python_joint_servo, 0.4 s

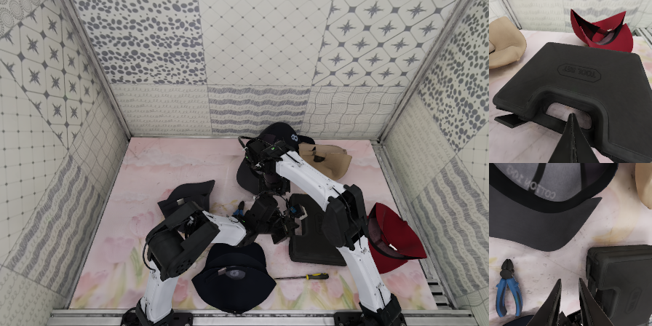R joints 38 136 129 -82 14 41, 392 -56 91, 14 -18 -97, -8 -98 17, 25. L joints -48 115 57 24 23 18, 282 -115 57, 21 -84 -50, -98 -22 -4, 0. Camera -109 69 884, 63 -1 -78, 0 -100 1
right.servo_j([0.658, 2.369, 2.248, -1.433, 0.242, 0.715])
right.gripper.move(0.025)
left.servo_j([-0.844, 2.000, 0.992, 0.424, 0.404, 0.316])
left.gripper.move(0.000)

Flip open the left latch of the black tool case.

right.servo_j([0.636, 2.337, 2.188, -1.455, 0.268, 0.707])
right.gripper.move(0.026)
left.servo_j([-0.846, 2.030, 0.988, 0.365, 0.390, 0.315])
